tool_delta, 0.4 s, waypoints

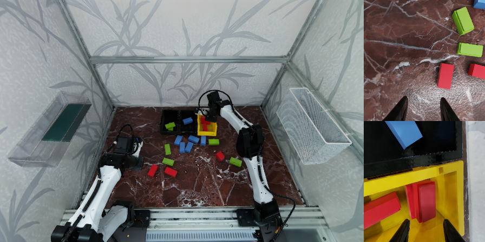R 176 802 696, -13 88 45, 20 -43 88, 41. L -220 747 347, 9 91 41, 98 0 -20, 41. Camera 884, 0 77 64, 100 0 0

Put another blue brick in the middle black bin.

R540350431512522547499 L500500500500500500499
